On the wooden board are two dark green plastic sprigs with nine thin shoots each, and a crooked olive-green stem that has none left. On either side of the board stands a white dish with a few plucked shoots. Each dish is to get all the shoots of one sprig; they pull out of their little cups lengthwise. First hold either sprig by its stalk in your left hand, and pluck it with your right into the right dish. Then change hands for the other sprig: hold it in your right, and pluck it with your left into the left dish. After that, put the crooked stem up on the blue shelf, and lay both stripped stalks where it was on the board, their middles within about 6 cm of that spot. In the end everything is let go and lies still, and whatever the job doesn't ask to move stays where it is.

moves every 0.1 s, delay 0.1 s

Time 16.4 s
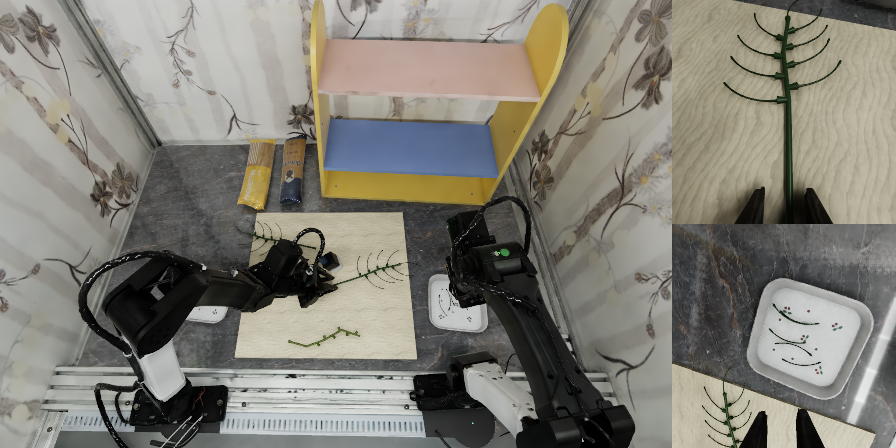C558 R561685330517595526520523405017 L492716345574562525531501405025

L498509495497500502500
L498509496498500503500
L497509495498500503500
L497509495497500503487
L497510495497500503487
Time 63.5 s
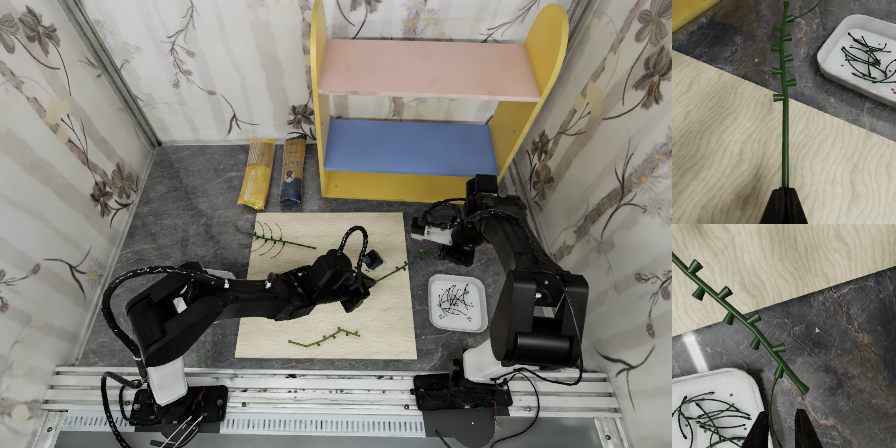C558 R557699353477596517530491595016 L516706341572559536544501410004

R499522492489500501500
R499513496493500501496
R499507497496500500500
R500501498499500500485
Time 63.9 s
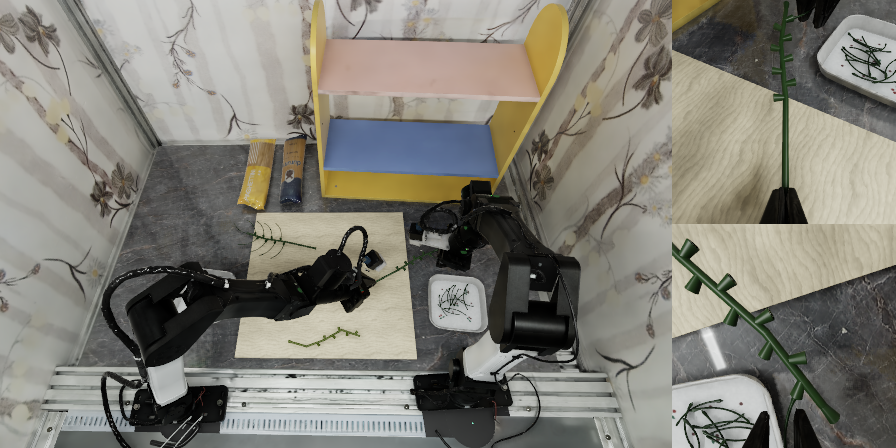C558 R557705351476597508531500595013 L516706341572559536544501410004

R500500499499500500487
R512495481498496500500
R524491464496492501500
R539487445496491501500
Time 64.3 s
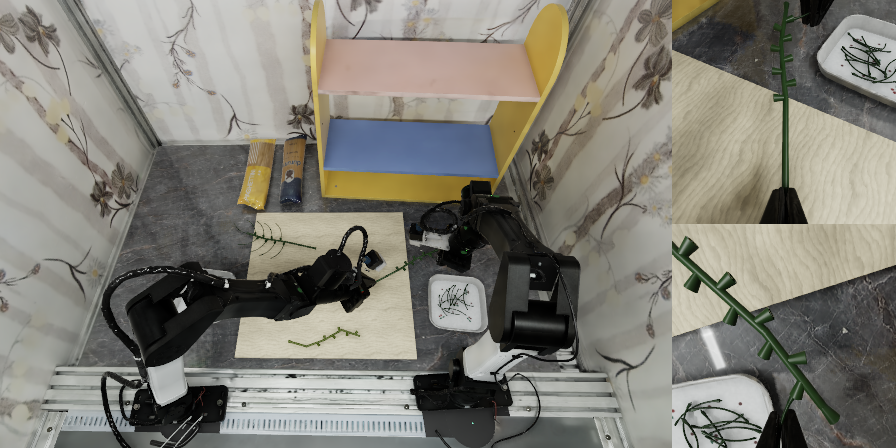C558 R558705350476597507530500595003 L516706341572559535543501410004

R549485435496492502497
R542489449498495501497
R533494464500497500497
R507516485503498499497
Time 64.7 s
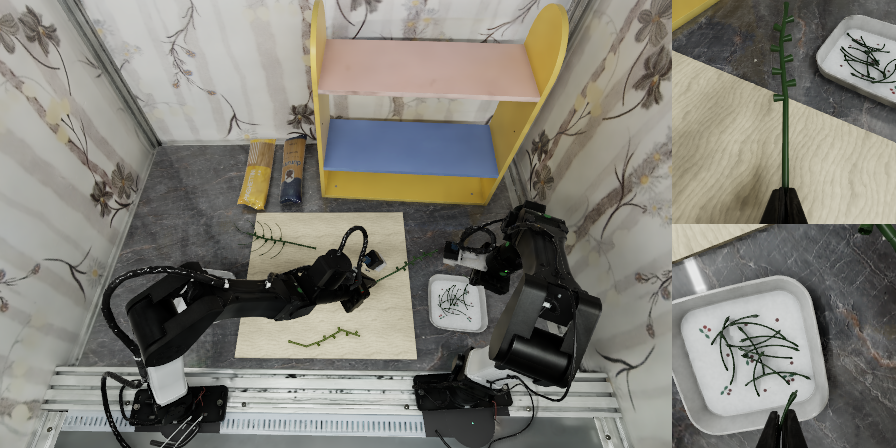C558 R575701336476597507532501595003 L516706341572559535543501410004

R487534496505500500497 L499501499500500501498
R480536497504500501497 L493495496499501502498
R482527500503500501497 L487489492499502503498
R490510502503501502514 L470488485498504504498
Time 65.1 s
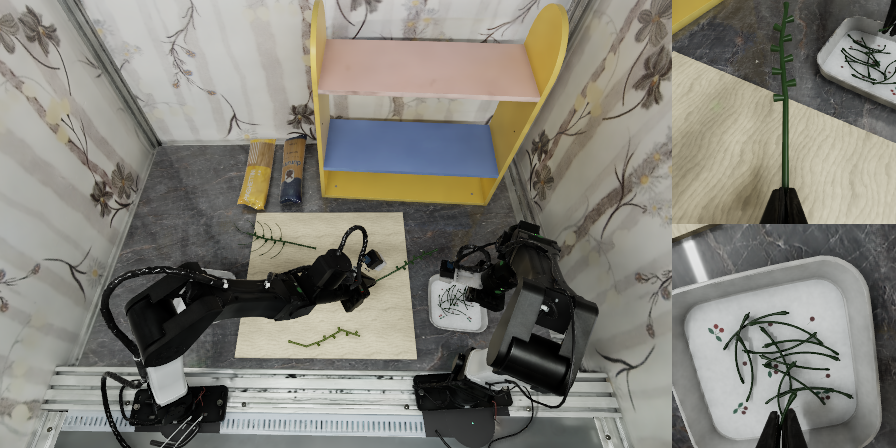C558 R572711330476597505530502595003 L516704341572559536544501410004

R493500500501501503514 L455495478497507506498
R494483496499501504511 L434516468495510510498
R492469493496500504500 L424530462494513512498
R490452493497501505500 L421537459493514512498
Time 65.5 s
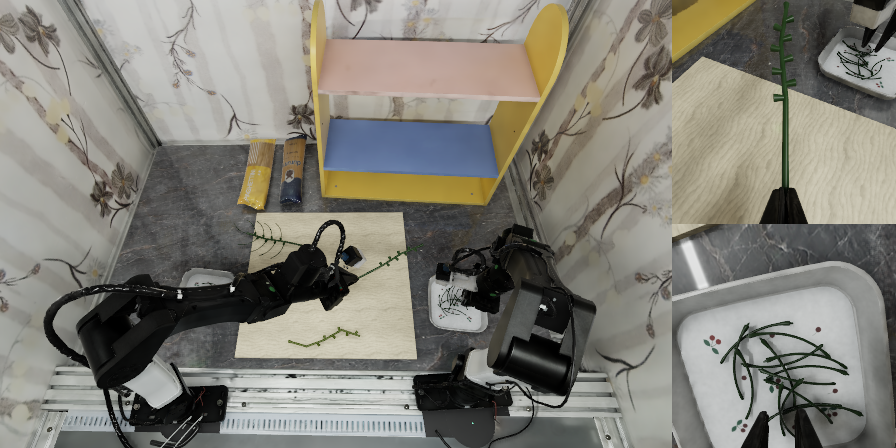C558 R570712330475597506530502595016 L502697338573558536542503409004

R488442492498502505500 L424535460494515510498
R477447499500503507500 L440533468496512506498
R466454508502504510500 L453533475498510503498
R449479520503504514500 L471538480497508503498
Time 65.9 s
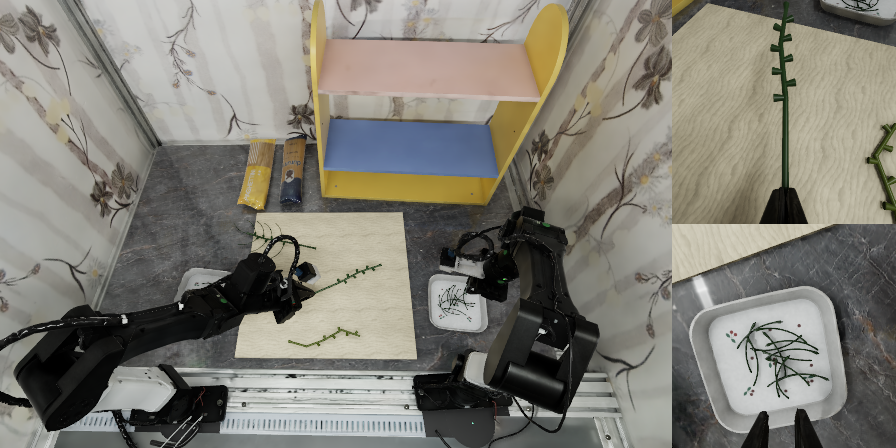C558 R569697332475596509531499595016 L477704333571563532538504408004

R438498529504505517500 L484538485496506503498
R429506535505504519505 L495531488496505502498
R427508539506505519505 L499528489495504501498
R426504541507504519505 L498524489495504502498
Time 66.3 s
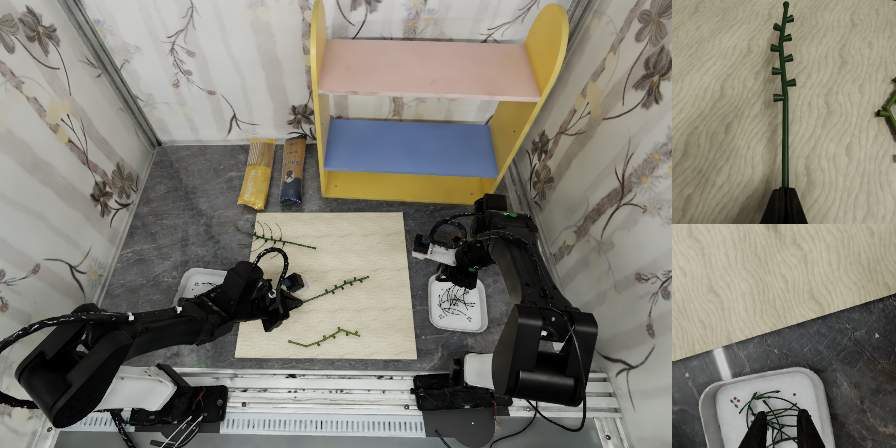C558 R550696340463592512529500596019 L472712331570565530536504407004

R425501542508504519500 L497521488495504502498
R424496544509503520500 L496519487494503502522
R423492545510502521500 L495519485493503503522
R422489546511501521505 L497511487493503503516
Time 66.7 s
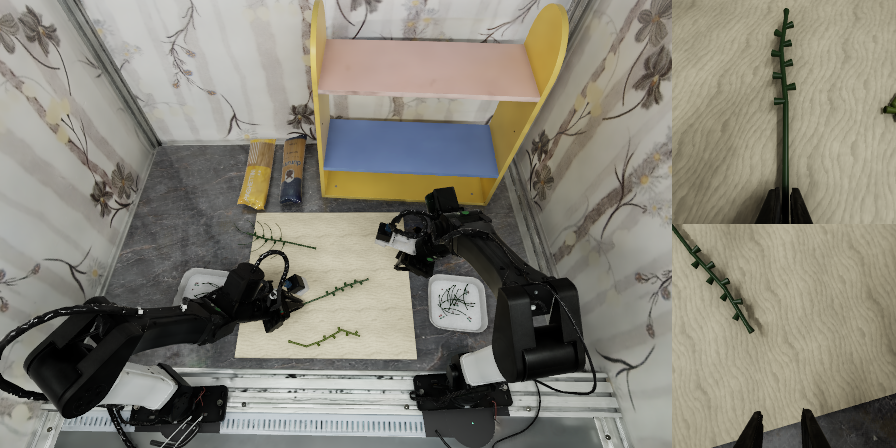C558 R528700350451586515528499596022 L472713331570565530536504407016

R420485547512501521505 L498503489493503503500
R419483547511500521500 L494499487491502504500
R419482546511500522500 L492495486490500505500
R421484543510500521500 L478491488487490509500
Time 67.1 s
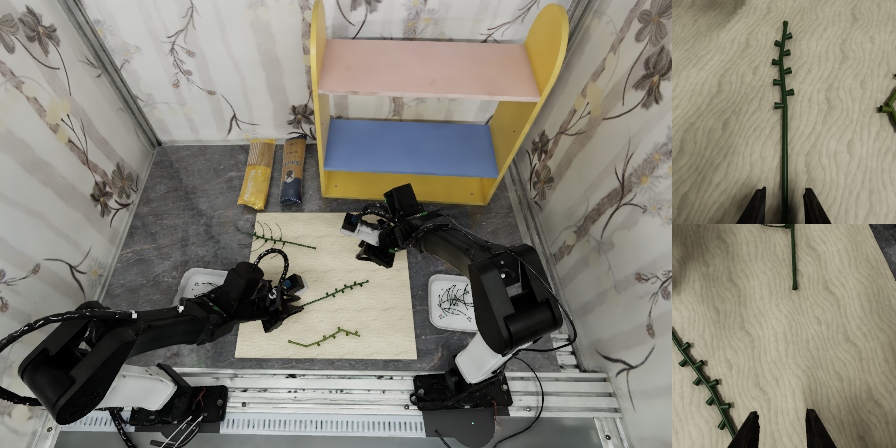C558 R502702361438576519527498596027 L471710331570565530536504407024

R422486539509499521500 L463491488483480513500
R428487534508498519506 L444488490481466515500
R434487531508498517506 L429488491479457517500
R450484524507498515500 L421490490478452517500
